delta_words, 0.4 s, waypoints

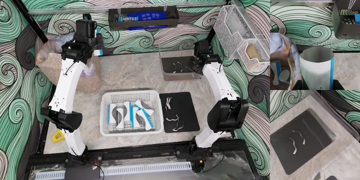R 335 706 541, 21 84 51, 83 12 -54, 6. L -204 524 582, -5 53 85, 100 -3 7, 40. Camera 919, -1 87 49, 100 2 0

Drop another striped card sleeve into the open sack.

R right 17 down 1 away 134 tipaway 7 ccw 20 tipright 7 close 6 L left 120 up 56 away 26 tipaway 13 ccw 2 tipleft 2 close 1
